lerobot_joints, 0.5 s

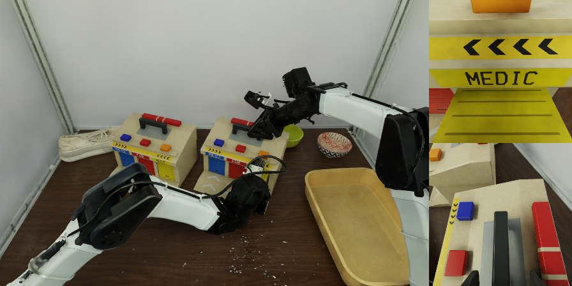R joints 20 128 116 -39 -34 -33, 503 -115 173, 30 70 -65, 91 -41 -2, 41. L joints -62 144 98 19 -34 -16, 384 -117 47, 84 -38 -38, -42 -91 -1, 44. Camera -177 16 669, 78 -1 -63, -1 -100 0
{"right_j1.pos": 20.2, "right_j2.pos": 128.4, "right_j3.pos": 115.9, "right_j4.pos": -38.6, "right_j5.pos": -34.0, "right_j6.pos": -33.0, "right_grip.pos": 46, "left_j1.pos": -61.7, "left_j2.pos": 144.1, "left_j3.pos": 98.0, "left_j4.pos": 19.2, "left_j5.pos": -33.7, "left_j6.pos": -15.5, "left_grip.pos": 50}

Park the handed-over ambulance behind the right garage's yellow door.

{"right_j1.pos": 20.2, "right_j2.pos": 128.1, "right_j3.pos": 115.7, "right_j4.pos": -38.6, "right_j5.pos": -34.0, "right_j6.pos": -32.9, "right_grip.pos": 0, "left_j1.pos": -61.7, "left_j2.pos": 144.1, "left_j3.pos": 97.6, "left_j4.pos": 19.5, "left_j5.pos": -33.5, "left_j6.pos": -15.5, "left_grip.pos": 64}
